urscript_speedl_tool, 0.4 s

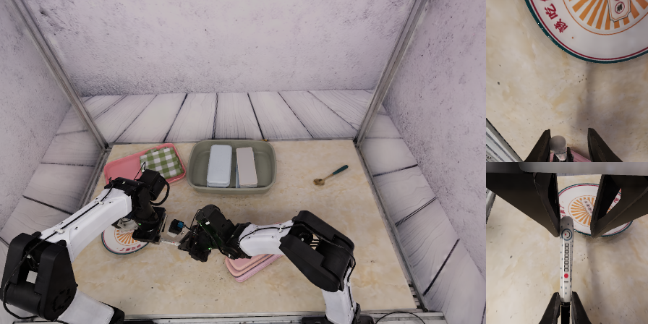R -197 803 346, -81 57 11, 13 1 99, 9. L -271 780 366, 6 100 -1, 13 0 99, 34. Camera 890, -1 76 65, 100 1 0

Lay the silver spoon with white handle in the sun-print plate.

speedl(in_tool([0.000, 0.000, 0.000, 0.00, 0.00, 0.00]), a=5) # right
rq_move(255) # right
speedl(in_tool([0.004, -0.007, 0.026, 0.00, 0.00, 0.00]), a=5) # left
rq_move(160) # left
